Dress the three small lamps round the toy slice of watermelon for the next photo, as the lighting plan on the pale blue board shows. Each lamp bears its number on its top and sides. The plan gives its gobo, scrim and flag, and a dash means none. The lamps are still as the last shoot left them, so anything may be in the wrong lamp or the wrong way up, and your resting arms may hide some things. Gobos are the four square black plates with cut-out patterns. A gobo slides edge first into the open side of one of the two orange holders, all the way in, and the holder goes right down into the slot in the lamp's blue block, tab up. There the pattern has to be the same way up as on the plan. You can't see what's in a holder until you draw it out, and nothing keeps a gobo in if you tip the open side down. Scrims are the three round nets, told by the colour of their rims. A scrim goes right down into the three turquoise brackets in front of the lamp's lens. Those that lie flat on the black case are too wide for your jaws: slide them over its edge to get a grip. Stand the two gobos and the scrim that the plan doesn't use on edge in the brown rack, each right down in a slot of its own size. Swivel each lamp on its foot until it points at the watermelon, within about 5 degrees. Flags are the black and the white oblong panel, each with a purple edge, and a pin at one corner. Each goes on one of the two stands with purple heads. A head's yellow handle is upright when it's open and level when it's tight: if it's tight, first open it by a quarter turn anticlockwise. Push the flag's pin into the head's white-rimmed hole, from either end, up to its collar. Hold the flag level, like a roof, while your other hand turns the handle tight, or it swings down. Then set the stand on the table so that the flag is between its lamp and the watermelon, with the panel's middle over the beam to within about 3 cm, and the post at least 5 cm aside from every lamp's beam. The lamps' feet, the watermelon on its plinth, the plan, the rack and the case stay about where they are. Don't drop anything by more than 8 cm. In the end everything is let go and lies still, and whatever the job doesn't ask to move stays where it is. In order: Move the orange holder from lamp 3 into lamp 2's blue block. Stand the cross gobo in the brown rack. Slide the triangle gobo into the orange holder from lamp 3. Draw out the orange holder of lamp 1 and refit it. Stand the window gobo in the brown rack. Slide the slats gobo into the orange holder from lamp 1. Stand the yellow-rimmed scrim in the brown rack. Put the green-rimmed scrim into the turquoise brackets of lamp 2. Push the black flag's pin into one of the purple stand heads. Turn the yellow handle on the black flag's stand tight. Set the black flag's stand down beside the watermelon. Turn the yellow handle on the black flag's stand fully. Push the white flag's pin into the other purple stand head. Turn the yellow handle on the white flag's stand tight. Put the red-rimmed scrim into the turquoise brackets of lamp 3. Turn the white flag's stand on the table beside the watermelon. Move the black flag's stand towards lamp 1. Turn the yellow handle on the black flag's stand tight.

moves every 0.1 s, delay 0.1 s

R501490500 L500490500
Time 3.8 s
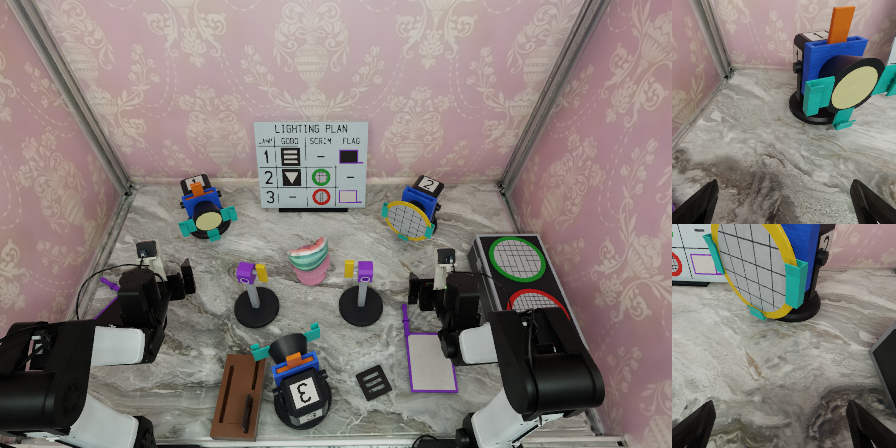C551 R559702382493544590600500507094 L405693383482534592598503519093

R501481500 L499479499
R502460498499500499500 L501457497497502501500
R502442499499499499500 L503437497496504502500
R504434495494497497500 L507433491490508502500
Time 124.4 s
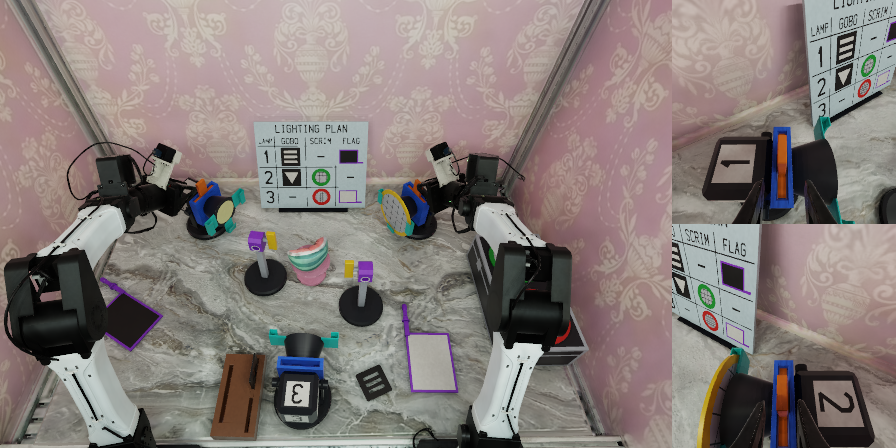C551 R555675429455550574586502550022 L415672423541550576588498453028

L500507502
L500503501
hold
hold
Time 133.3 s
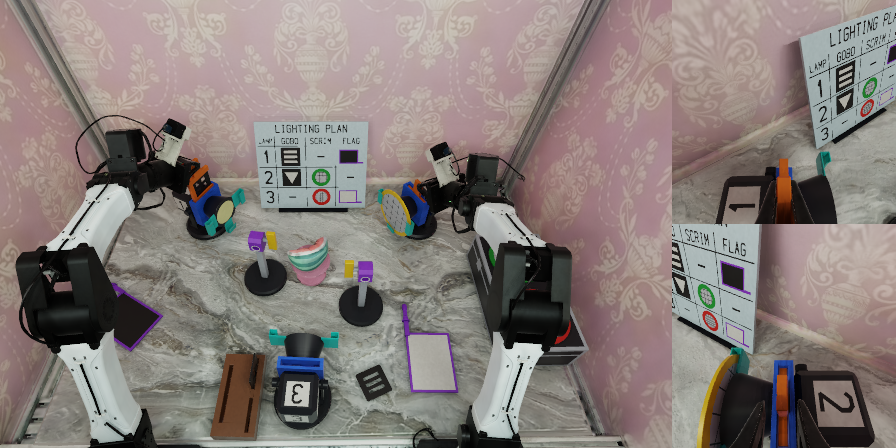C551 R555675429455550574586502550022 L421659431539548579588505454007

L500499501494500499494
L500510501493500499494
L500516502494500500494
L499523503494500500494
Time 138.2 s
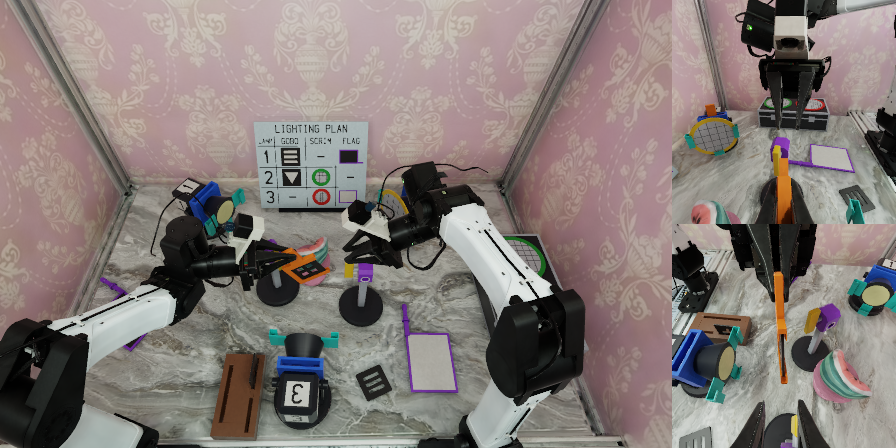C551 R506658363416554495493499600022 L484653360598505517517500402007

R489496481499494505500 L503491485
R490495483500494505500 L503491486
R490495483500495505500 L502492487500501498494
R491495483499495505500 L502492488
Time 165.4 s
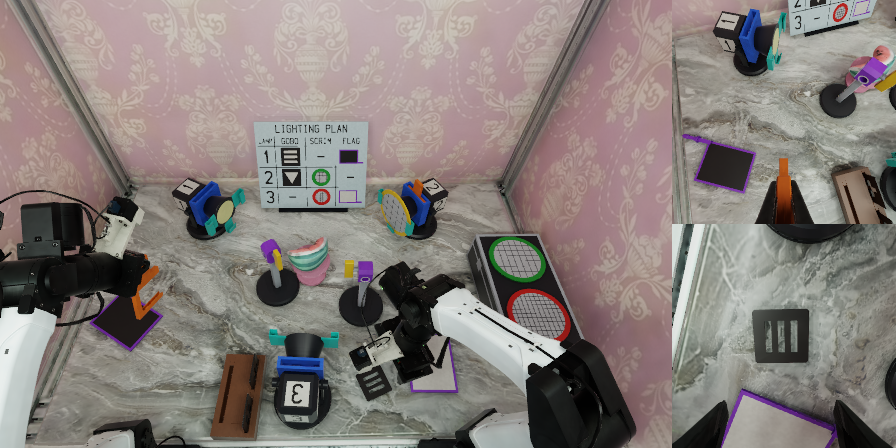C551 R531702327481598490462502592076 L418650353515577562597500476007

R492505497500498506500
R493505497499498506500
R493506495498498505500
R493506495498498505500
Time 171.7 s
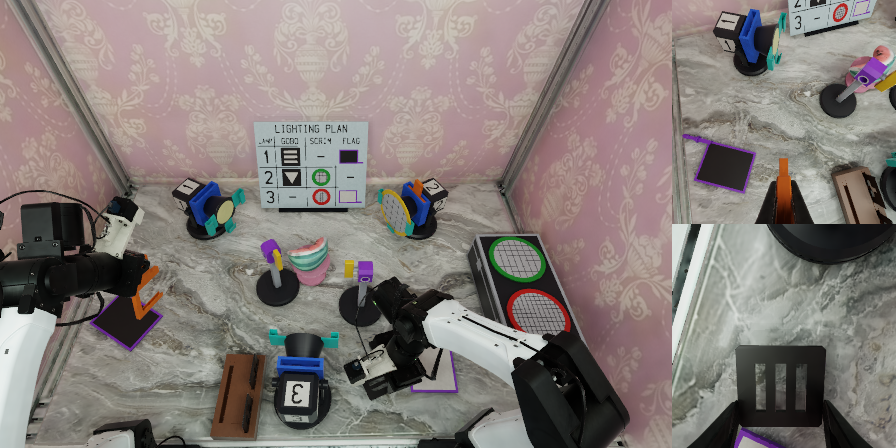C551 R528709323476596486460504592059 L418650353515577562597500476007

R498489507504500501490
R499493505
R500497502
hold
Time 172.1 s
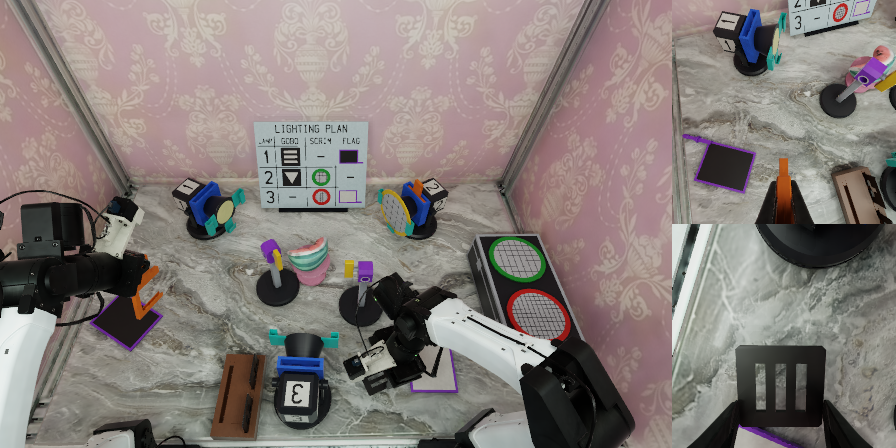C551 R527706324475596489460500592059 L418650353515577562597500476007

hold
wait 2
R499491503503498500490 L504497500502501498494
R498483506505497499490 L508494499505503496494
R496472510511494498490 L515489499510506493494
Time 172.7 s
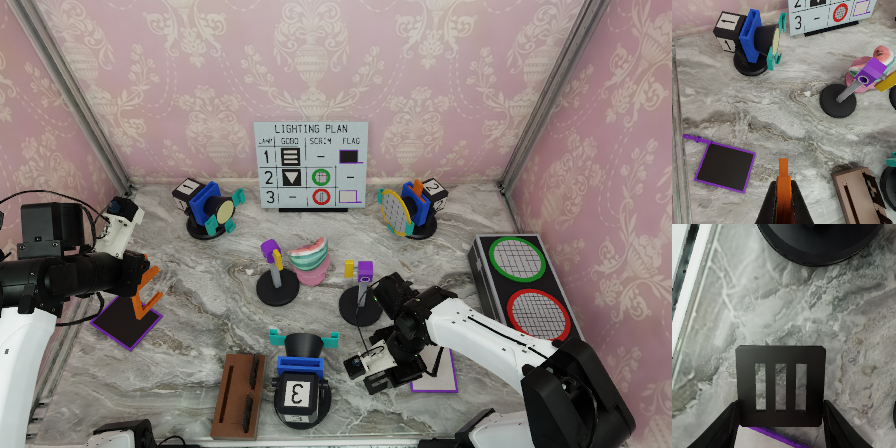C551 R527705325476597490460499592059 L418649353515576563597500476007

R496468511515491497490 L523485498514508489494
R498468511518489496490 L529483498517511487494
R500469511519489495490 L532480500518513486494
R499471513520490494490 L533479502519514485494
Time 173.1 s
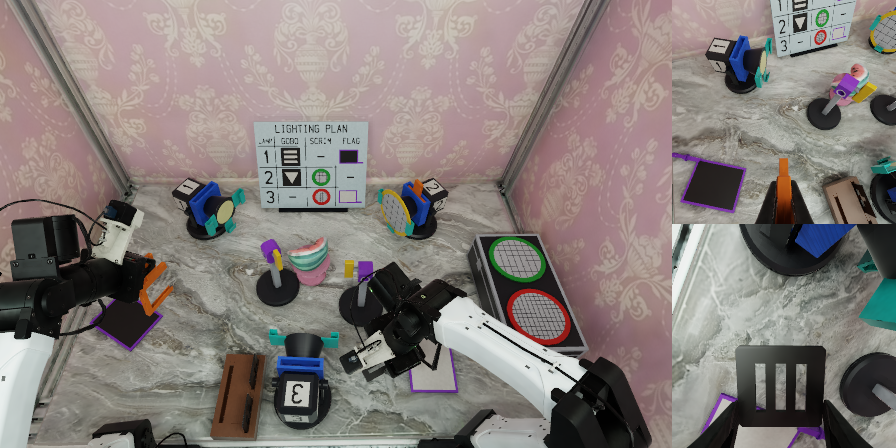C551 R525694328476597504453485587059 L423646351525566571595497470007

R498471514521490494490 L534478503519516485494
R497471516523491495490 L535479503519517485494
R497470517524492496490 L535478502519518485494
R495469517525492497490 L536479501519519485494
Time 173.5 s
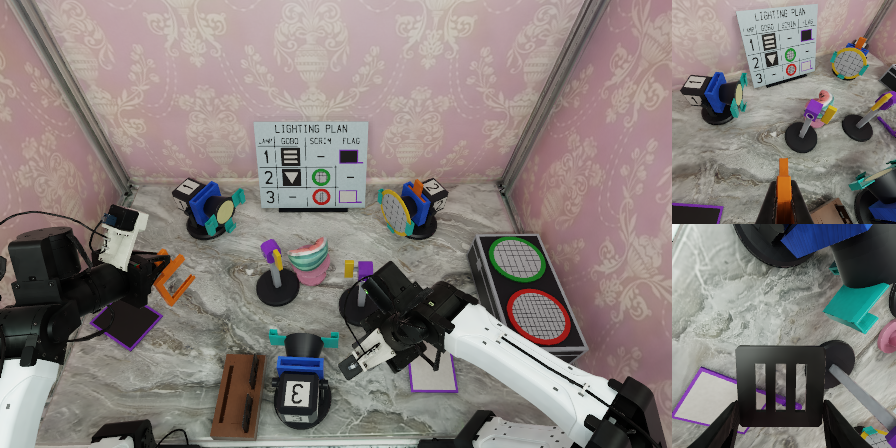C551 R523685331479595521443470576059 L431642351541549577590491457007

R493467519526493498490 L535479500519519486494
R491466520527494499490 L536481500518520486494
R489464521528495501490 L536483499518521486494
R487462522529496502490 L537487498517522486494
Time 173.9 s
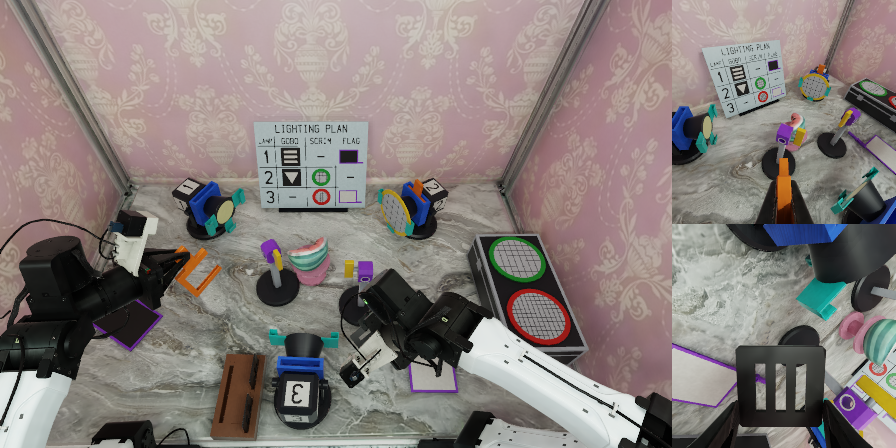C551 R522677333478589540436456563059 L441639352559531574580487441007

R486460522529497504490 L538489496516523487494
R484459521530498505490 L540491493515524487494
R484458520530499506490 L540495492513524487494
R484459518530500508490 L541501489511525488494
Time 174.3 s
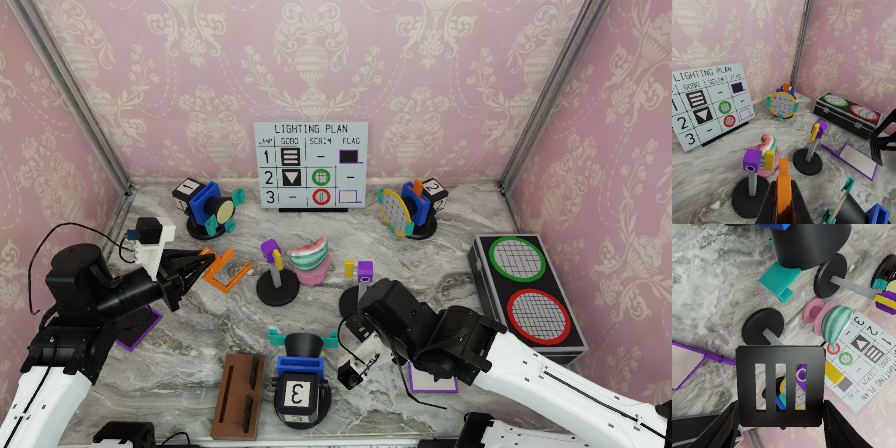C551 R519667336473577559433442546059 L452640351577515562564486425007

R485462517530501509490 L542505487510525489494
R486467514529503509490 L541505482509524489494
R485469511527504510490 L539506478508523490494
R488474511522505509490 L528500480508518492494
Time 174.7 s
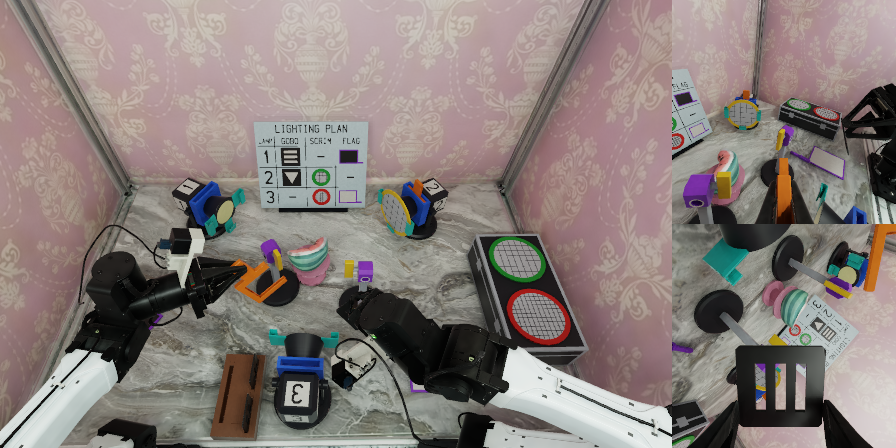C551 R515658337467558574436429527059 L465646348591505542542482411007

R489476510520506511490 L524499479507515493494
R491479508518507511490 L520499479506513494494
R491482505516506511490 L520504479504513495494
R492482505514506511490 L516506483503511496494
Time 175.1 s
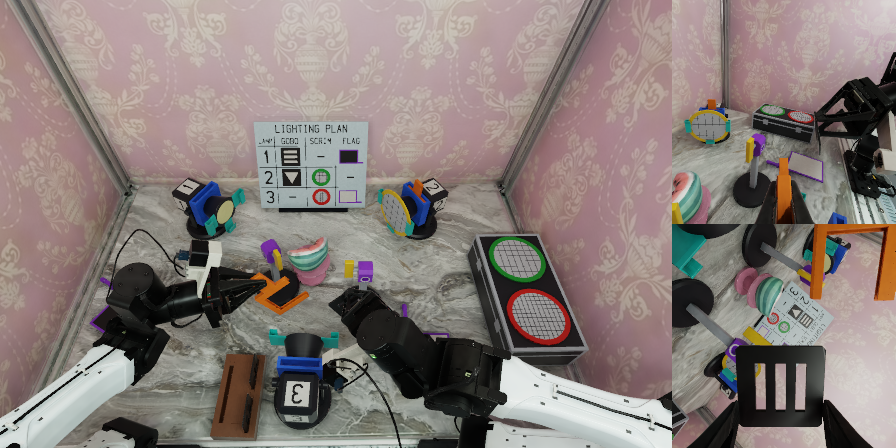C551 R512654338465544583440422516059 L474648342596497527526484405007

R495484505512505510490 L511505488502508497494
R494487504510505510490 L509503488502507497494
R494491503509504509490 L507503488502506498494
R493493502508504508490 L507505488501505498494
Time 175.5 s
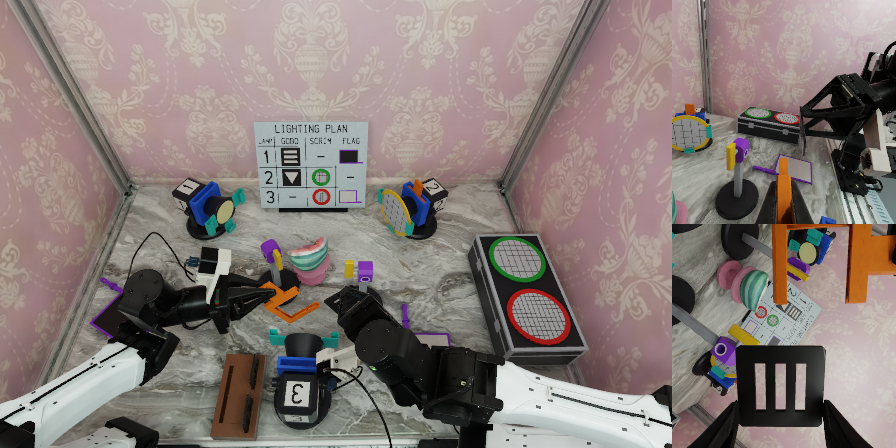C551 R510652337465536586444418511059 L477649339598494519518485403007

R493495502507504508490 L506506489500505499494
R493495502507504508490 L506506490500505499494
R492496502506504507490 L506507491500505499494
R493497502506504507490 L506507492499504500494
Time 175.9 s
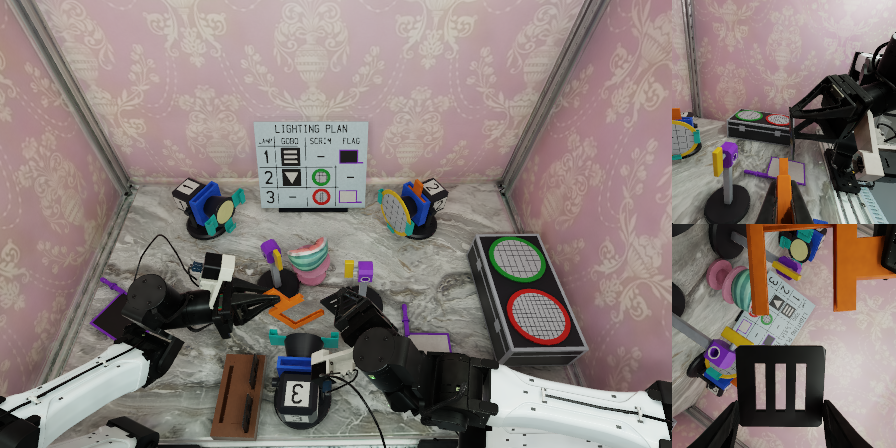C551 R508652337464531588447416508059 L479649336599492513512487402007

R495496502505504506490 L504507494499503500494
R497496503504504506490 L502505495
R498496503504503505490 L501505497
R498496503503503505490 L501506497
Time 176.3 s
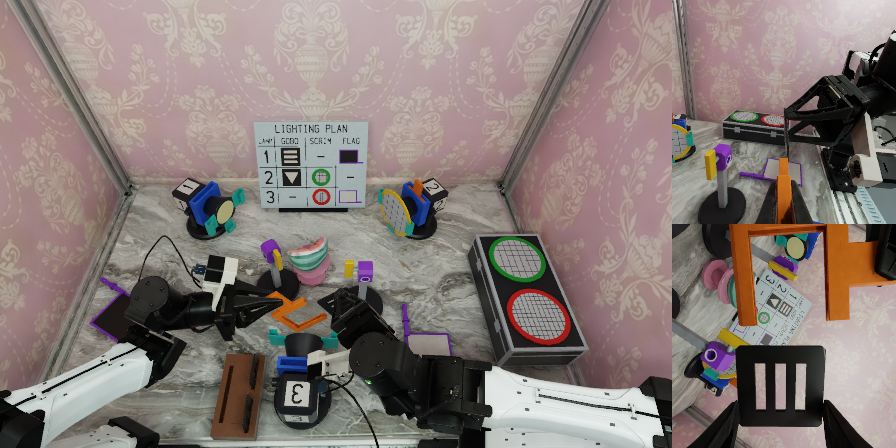C551 R507652337465529589448415507059 L480649335599492511510487401007

R498497502503502505490 L501506497
R498497502502502504490 L501506497
R498497501502501504490 L501505498
R498496501501501503490 L500503499
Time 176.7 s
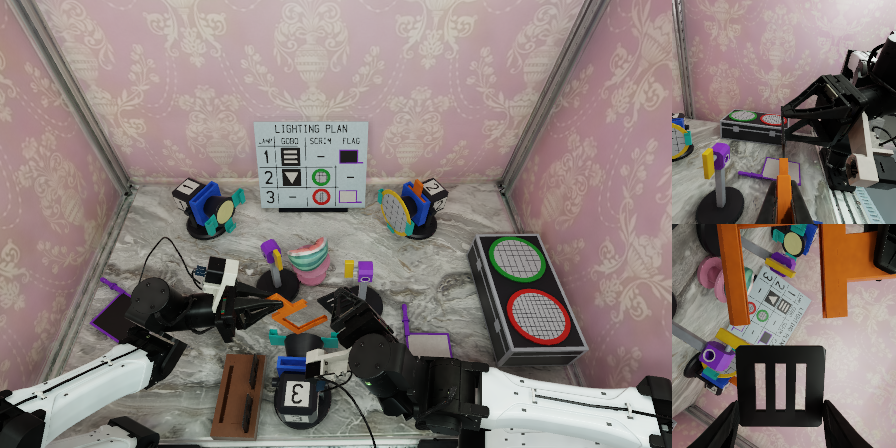C551 R507652337466526590450414506059 L481650334599492510509487401007

R499498500
hold
hold
hold
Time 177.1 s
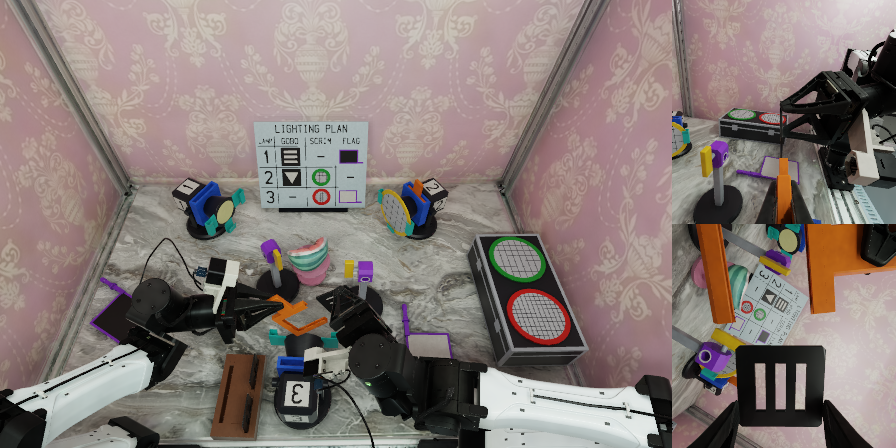C551 R507651337466525591452413506059 L481651334599492510509486401007

hold
R499501499
R498503498
R497504498500501501490
R497505498
R499504499
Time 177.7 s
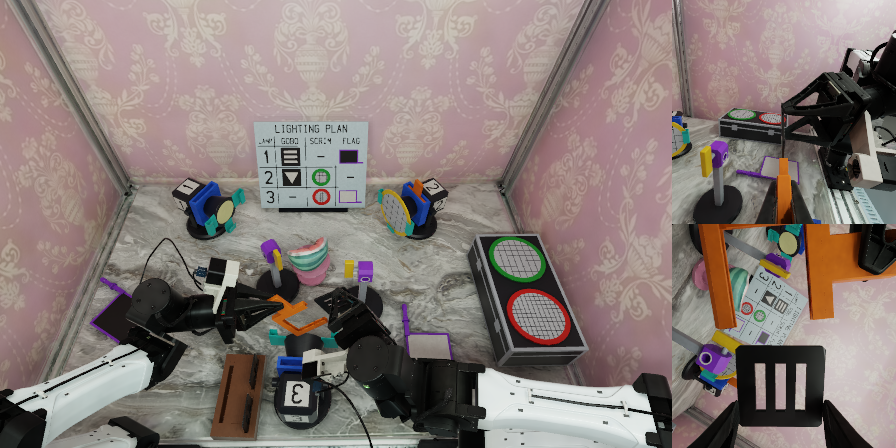C551 R506652337466525591451413505059 L481651334599492510509486401007

R501503500
hold
hold
hold
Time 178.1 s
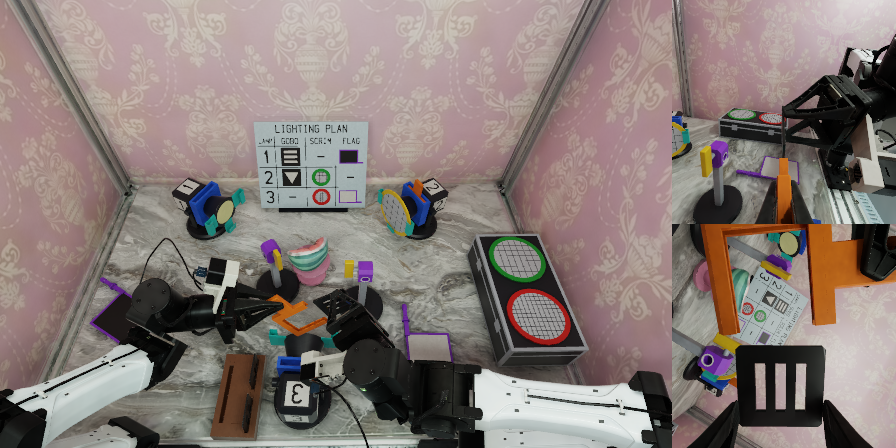C551 R506653336466525591452413506059 L481651334599492510509486401007

hold
hold
hold
hold
hold
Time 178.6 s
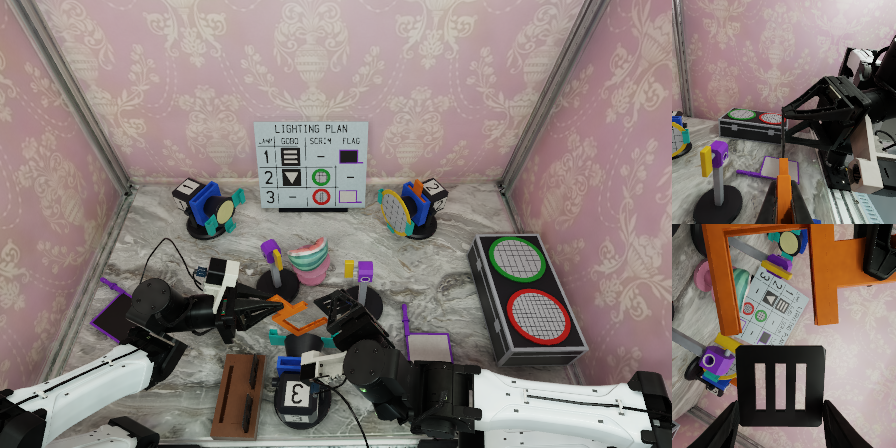C551 R506653336466525591452412506059 L481651334599492510509486401007

R498500499499501501490
R496502498499502500490
R496502498
R497500499
R500497500
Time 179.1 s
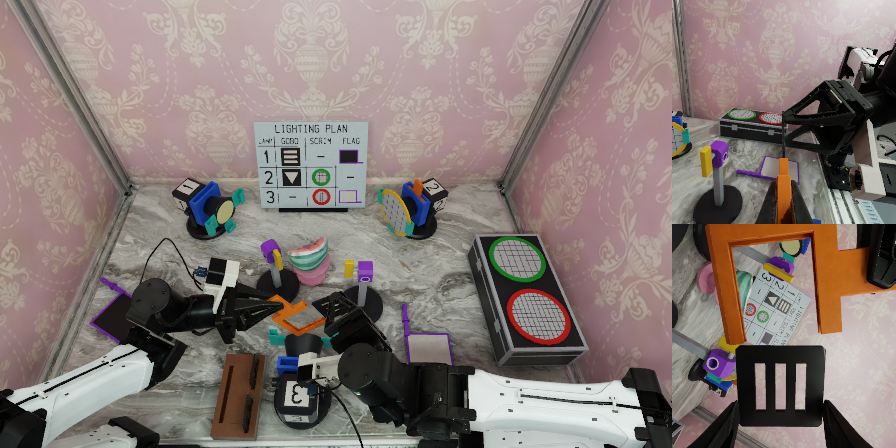C551 R505654336467525591453412507059 L481651334599492510509486401007

R500496500
R500496500
R500496500
R499496500
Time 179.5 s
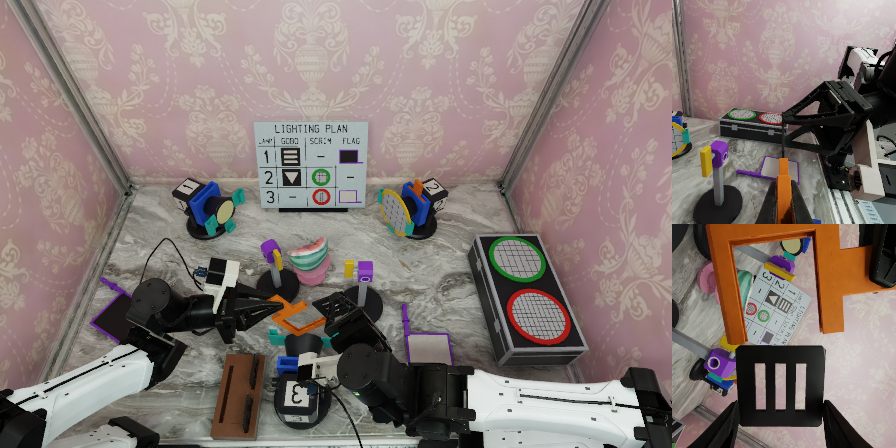C551 R505655336468525591453412508059 L481651334599492510509486401007

R499495500
R499496500
R499498500
hold
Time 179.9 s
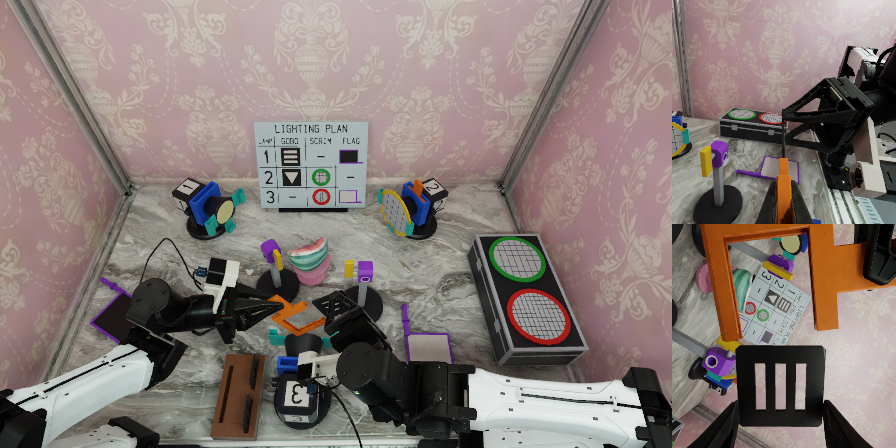C551 R505653336468525591453412508059 L481651334599492510509486401007

hold
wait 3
R498501499500501501490
R495503498
R494504498499502501490
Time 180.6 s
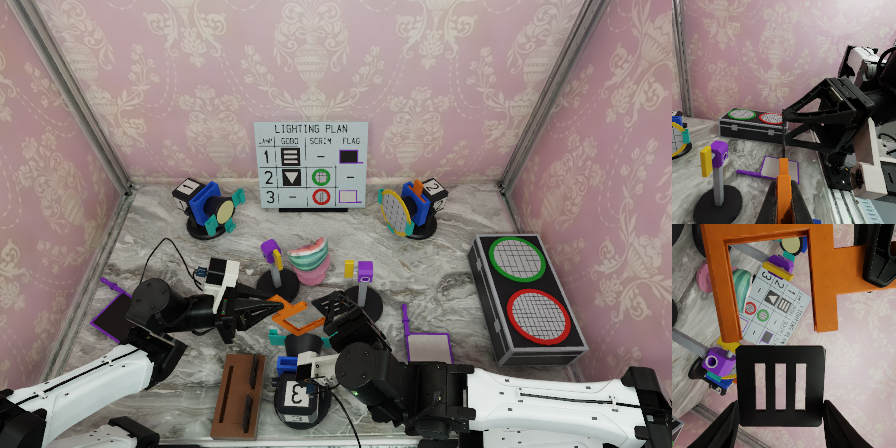C551 R504654336468525591452412508059 L481651334599492510509486401007

R497503500
hold
hold
hold
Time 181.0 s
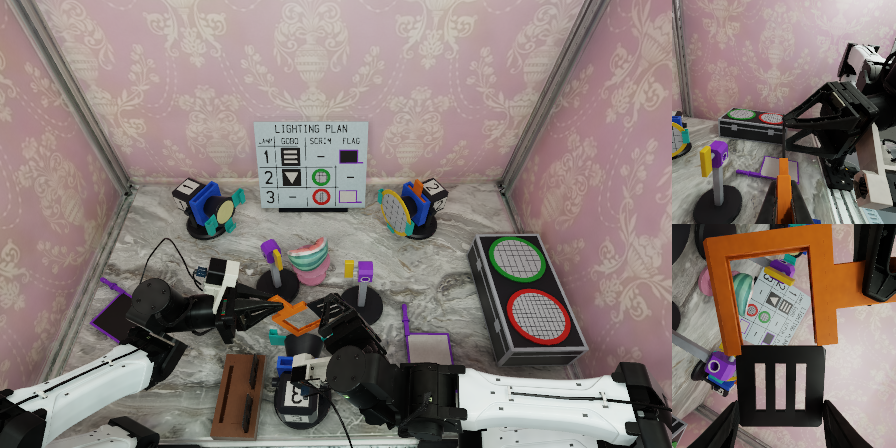C551 R503655336469526591453412509059 L481651334599492510509486401007

R502501500
R503503499500502500490
R503504499
R502505499
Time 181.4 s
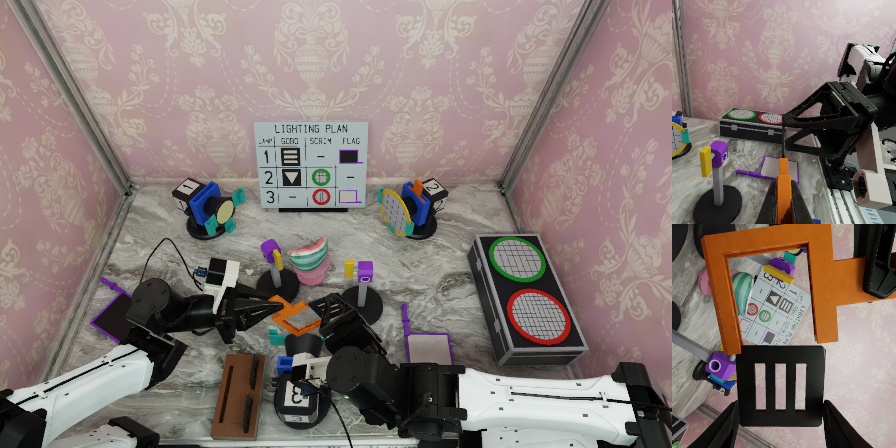C551 R503655336470526592454412509059 L481651334599492510509486401007

R501505499
R500505499
R499506499
R498507499
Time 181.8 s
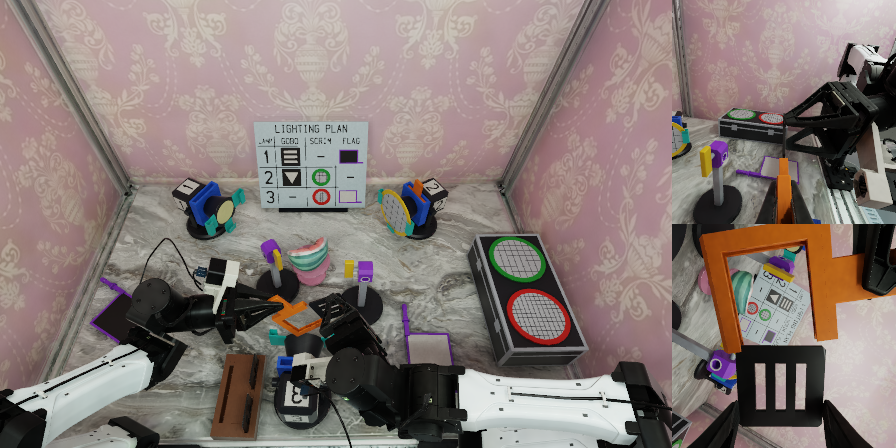C551 R504655335470525592454412510059 L481651334599492510509486401007

R496506499
R495506499500500497490
R493504499500499495490
R492502499500499492490
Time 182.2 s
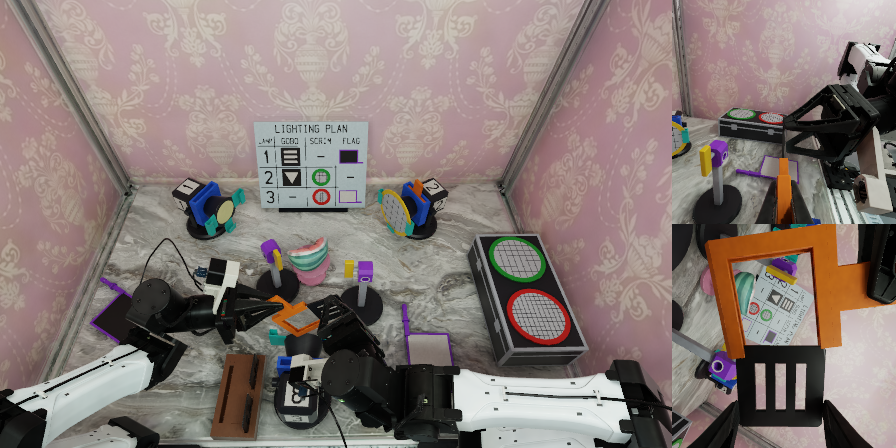C551 R503656335471526592453412510059 L481651334599492510509486401007

R492501499500498490490
R492501499501498489490
R494502499501498491490
R494502498500498493490
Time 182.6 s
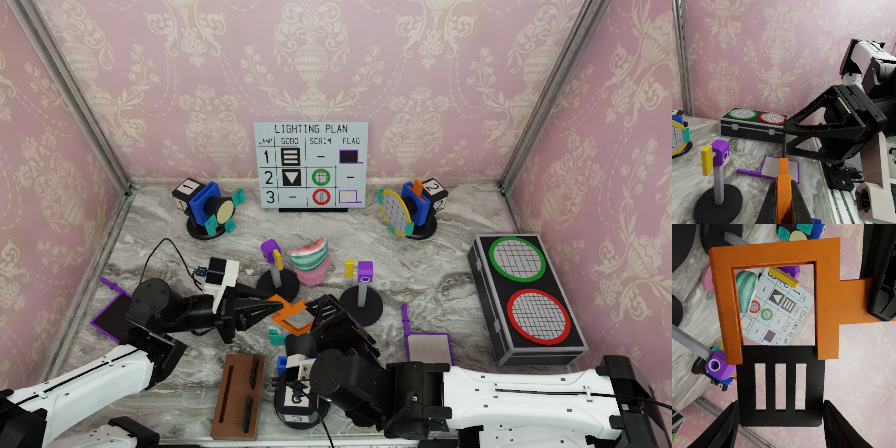C551 R501655335474527593447416510059 L480651335599492511510485402007

R495503498499497496490
R495503498499497497490
R496503498499497498490
R496503498499497498490
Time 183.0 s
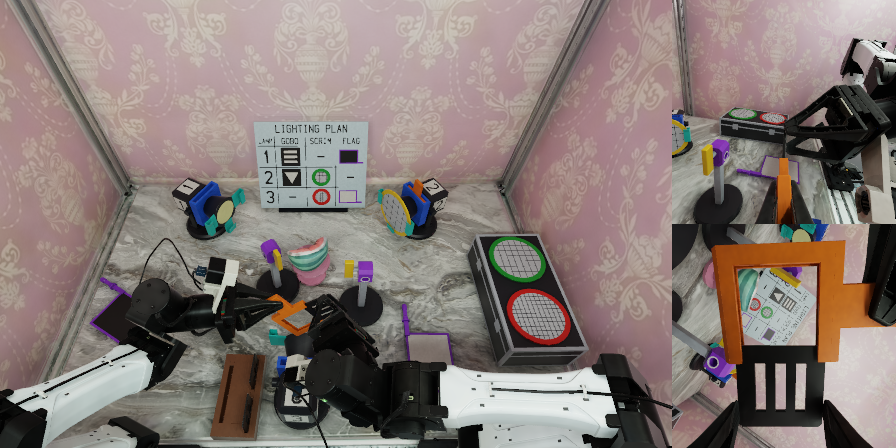C551 R501655335475527593445417509059 L480651335599492511510485402007

R496503498499497498490
R497503499
R498501500
hold
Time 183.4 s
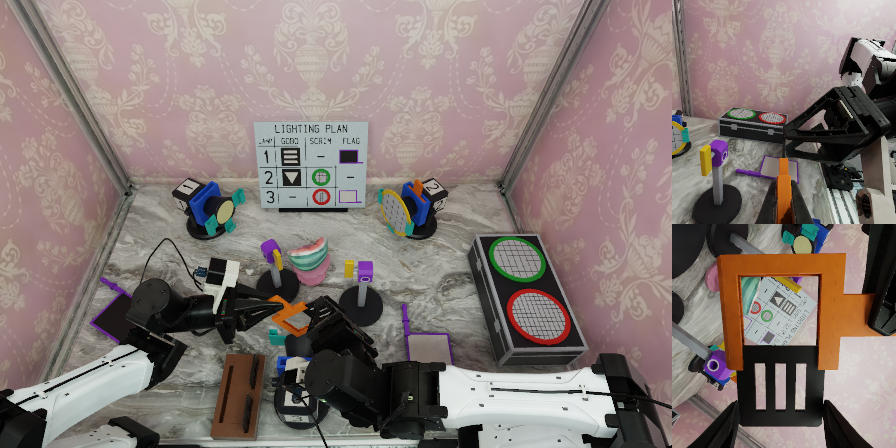C551 R500656335473529592443418509059 L481651334599492510509485401007

hold
hold
hold
R498502500
R495504500
